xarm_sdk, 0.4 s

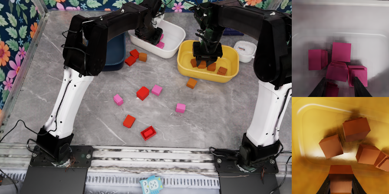R 370 -191 62, -1 -2 -100, -4 -100 2, 31. L 518 7 42, 42 -25 -88, -50 -87 1, 46. Camera -133 20 693, 48 2 -88, 3 -100 0
right.set_servo_cartesian([370.0, -191.5, 61.5, 178.8, 0.3, -2.2])
right.set_gripper_position(274)
left.set_servo_cartesian([517.6, 7.2, 41.9, 179.5, -28.9, -29.6])
left.set_gripper_position(413)

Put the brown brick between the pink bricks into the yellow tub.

right.set_servo_cartesian([367.8, -185.5, 50.8, 180.0, 0.4, -2.6])
right.set_gripper_position(169)
left.set_servo_cartesian([519.1, 6.7, 46.4, 179.5, -29.5, -29.2])
left.set_gripper_position(418)
